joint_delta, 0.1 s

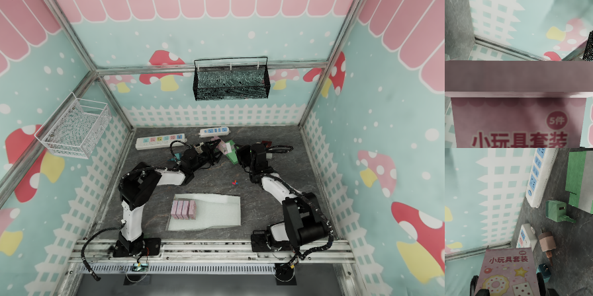R joints 14 78 39 17 -15 85, 392 -164 181, 81 46 -35, -31 -17 -94, 36. L joints -39 119 62 57 12 -108, 422 -80 167, 63 -77 -1, 26 19 95, 65. Camera -152 -93 922, 60 0 -80, -3 -100 -2

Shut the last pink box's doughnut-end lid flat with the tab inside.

R502517519512474491500 L500500500500500500496
